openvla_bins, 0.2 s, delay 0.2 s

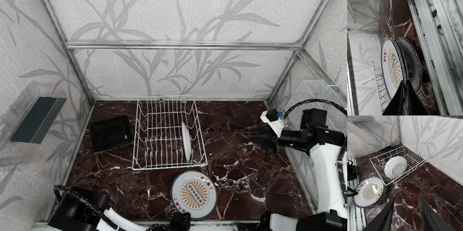R 308 70 710, -73 -7 68, 57 -62 54, 47. L 54 398 735, 49 -16 85, -25 92 32, 7. Camera 882, 1 -64 -77

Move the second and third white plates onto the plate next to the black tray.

128 128 128 128 128 128 128 129 132 134 127 129 126 0
